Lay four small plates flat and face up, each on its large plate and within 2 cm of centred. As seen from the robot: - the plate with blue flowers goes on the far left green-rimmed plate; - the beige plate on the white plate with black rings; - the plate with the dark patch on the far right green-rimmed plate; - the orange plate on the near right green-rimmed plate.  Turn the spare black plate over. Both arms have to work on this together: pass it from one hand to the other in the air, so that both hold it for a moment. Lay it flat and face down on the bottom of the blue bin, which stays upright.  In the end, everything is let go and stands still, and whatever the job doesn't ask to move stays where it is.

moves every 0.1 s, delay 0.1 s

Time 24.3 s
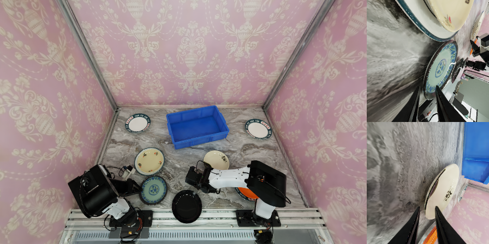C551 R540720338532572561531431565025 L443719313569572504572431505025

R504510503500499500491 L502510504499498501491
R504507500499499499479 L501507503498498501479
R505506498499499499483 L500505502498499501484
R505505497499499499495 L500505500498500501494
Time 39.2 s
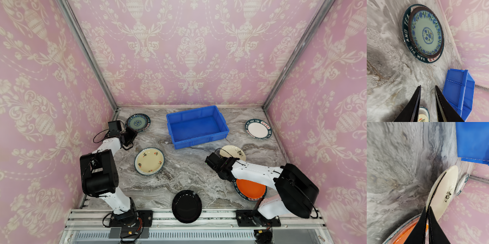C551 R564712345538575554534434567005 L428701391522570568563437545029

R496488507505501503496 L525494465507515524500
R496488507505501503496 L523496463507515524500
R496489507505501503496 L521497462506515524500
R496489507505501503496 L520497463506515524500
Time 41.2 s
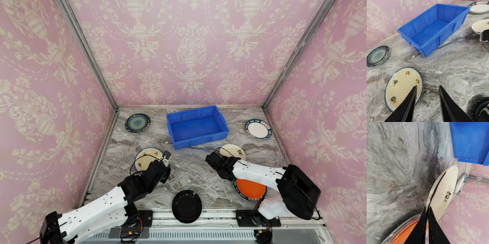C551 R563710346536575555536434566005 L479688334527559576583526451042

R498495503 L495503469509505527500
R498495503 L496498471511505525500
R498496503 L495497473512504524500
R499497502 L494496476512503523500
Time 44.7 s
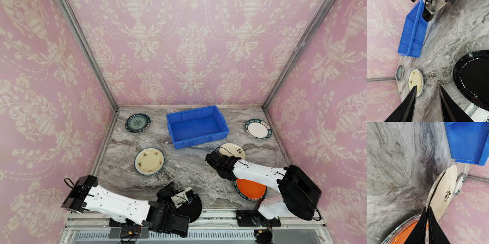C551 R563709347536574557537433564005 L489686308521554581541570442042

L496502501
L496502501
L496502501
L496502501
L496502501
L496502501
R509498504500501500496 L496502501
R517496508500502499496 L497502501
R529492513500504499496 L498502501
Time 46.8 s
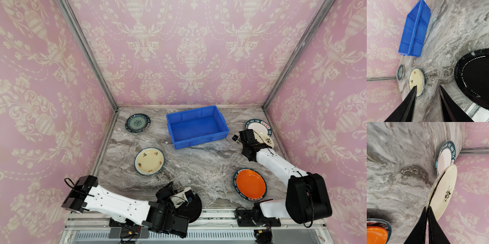C551 R603698366553571546550430550004 L488686309521553582541571443042

R516508543500500502496
R513509544501500502496
R509511546502501502496
R507512547502502502496
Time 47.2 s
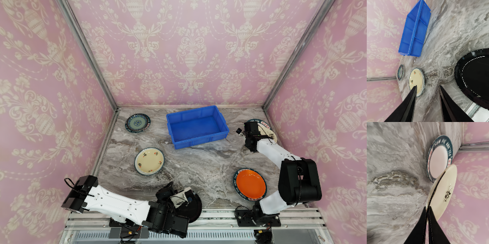C551 R610700377555571543552430549004 L488686309521553582541571443042

R505513549502503502496
R506513547502504502496
R506513540502505501496
R507512532501505501496
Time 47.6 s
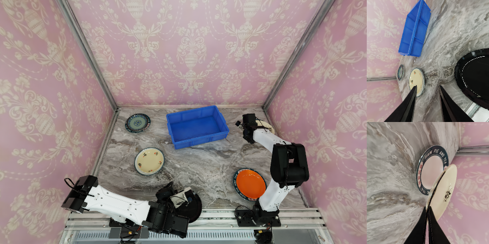C551 R612702392556571543554429545004 L488686309521553582541571443042

R506512523500504501496
R506513517499503501496
R505512510
R504513509498502500496
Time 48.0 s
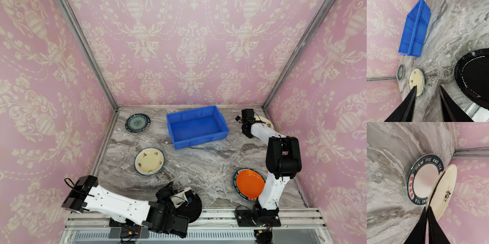C551 R613703399558570542556428542004 L488686309521553582541572443042

R503513508
R503513510498502501496
R503513509
R503512509498502501496
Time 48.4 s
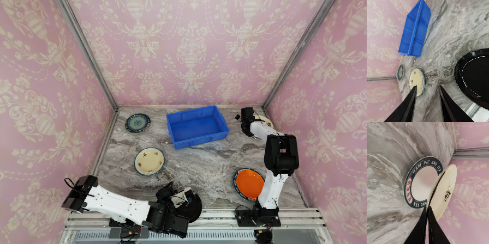C551 R614703402559570541556428541004 L488686309521553582541572443042

R504513508
R503513505
R502513502
R502512500
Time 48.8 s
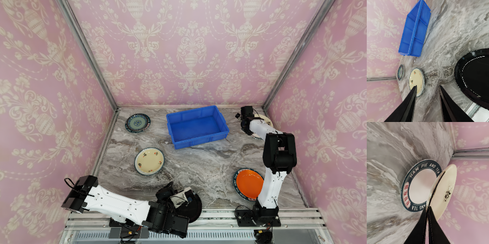C551 R614704404559570541557428541004 L488686309521553582541572443042

R501511501
R501511501
R501511501
R501511501
R501511501
R501511501
R501510501
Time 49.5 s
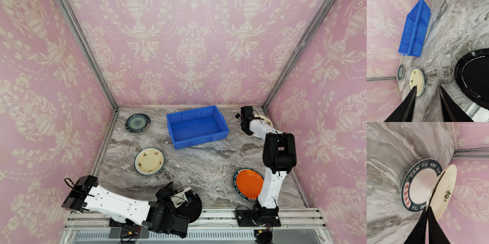C551 R614705404559570540557429541004 L488686309521553582541572443042

R501506501
R500502502
R500499502
R499499502
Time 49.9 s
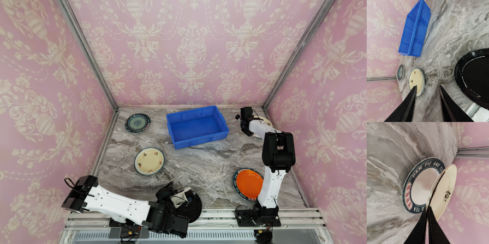C551 R615706404559571539557429542004 L488686309521553582541572443042

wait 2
R499506501501500501496
R498512501502500501496
R498522501
R497530499503500501496
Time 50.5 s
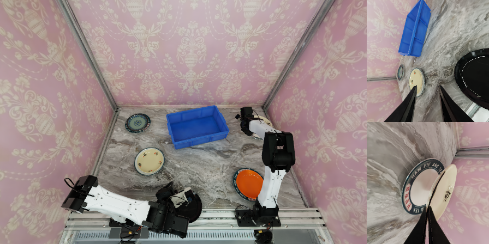C551 R615707405559570540557429540004 L488686309521553582541571443042

R497533497
R497531497
R497521500
R497514501
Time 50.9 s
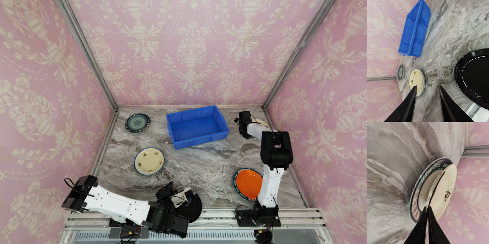C551 R615716404559570539558429540004 L488686309521553582541571443042

R498508500502499501514
R500505500501499501510
R499506498499499501507
R499507496
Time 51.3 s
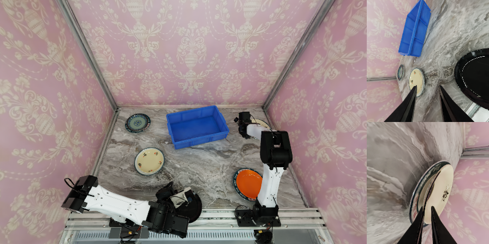C551 R615716405559569541558428538014 L488686309521553582541571443042

R495502493
R492498491
R484487485
R478477479
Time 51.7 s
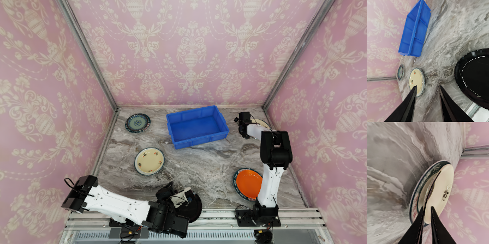C551 R615716405559570540558428538014 L488686309521553582541571443042

R469464469496499506504
R463456462494499510500
R460457452489500516506
R457462446485500521500
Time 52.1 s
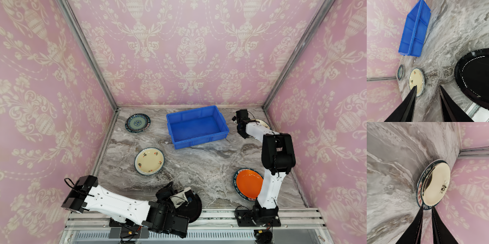C551 R606704398555573539562432539019 L488686309521553582541571443042

R456477444483500522505
R457491442483500521500
R459501442482500520500
R459507444483500519500
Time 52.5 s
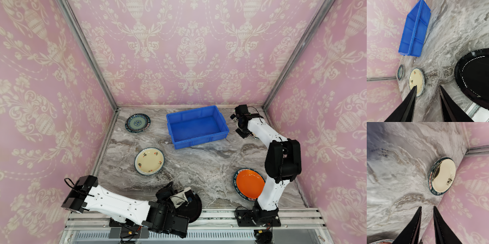C551 R595696387542586530573449545023 L488686309521553582541571443042

R460507445484500519500
R460507445485500519500
R469507453487500515500
R470509453487500515500
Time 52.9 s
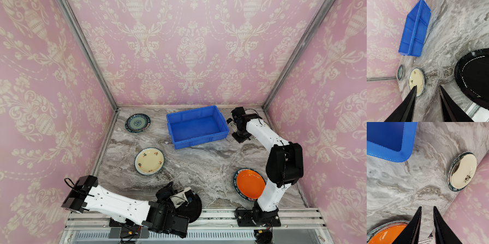C551 R585697376529593522580464548023 L488686309521553582541571443042

R468510452486500516500
R463511446485499518500
R470507454487499515500
R469507453487499515500
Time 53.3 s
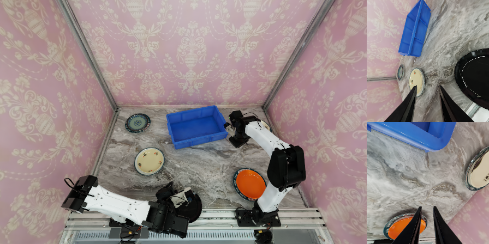C551 R576699367517598514584478550023 L488686309521553582541571443042

R468507452487499516500
R463509446485499517500
R470506453487499514500
R470505454487500515506
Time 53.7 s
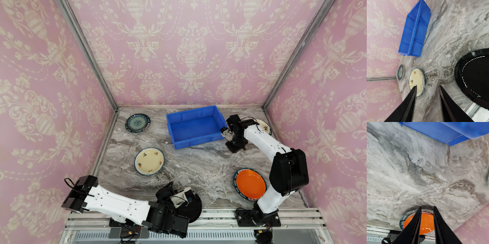C551 R568701359506600507585491551023 L488686309521553582541571443042

R469506451486500516506
R465507445485500517500
R471505453487499514500
R470504454486499515500
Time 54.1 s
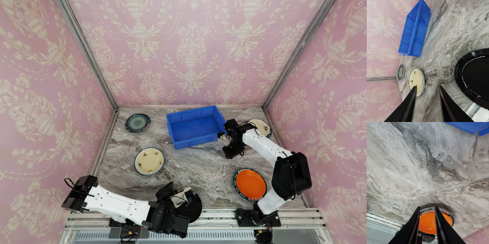C551 R560702350494600500586505551029 L488686309521553582541571443042

R469505453486500516500
R465506447485500518500
R471504454487499515500
R470502457487500516500
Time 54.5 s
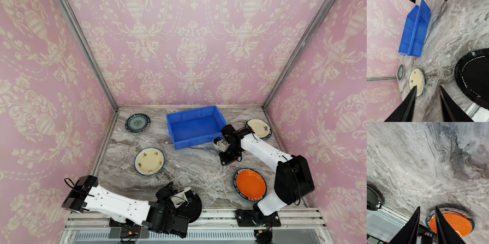C551 R553704340483598492585519550029 L488686309521553582541571443042

R468503456487500517500
R465505449485500518500
R472502456487499515500
R471500458487500516505
